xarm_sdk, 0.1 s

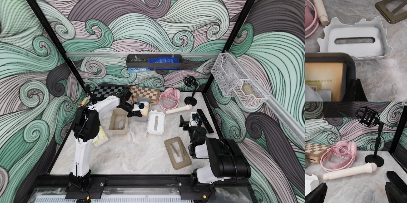R 366 -308 141, 100 2 -9, 3 -100 1, 93. L 409 25 88, -10 -70 -71, -99 16 -1, 2. Camera -58 -63 799, 65 0 -76, 0 -100 0
right.set_servo_cartesian([366.0, -308.2, 141.4, 175.1, -85.1, 6.3])
right.set_gripper_position(850)
left.set_servo_cartesian([409.1, 25.5, 88.5, -179.1, -44.8, -99.6])
left.set_gripper_position(17)

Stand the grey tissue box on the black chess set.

right.set_servo_cartesian([366.1, -308.2, 141.6, 175.1, -85.1, 6.4])
left.set_servo_cartesian([409.5, 25.4, 87.1, -179.8, -44.9, -99.1])
left.set_gripper_position(0)
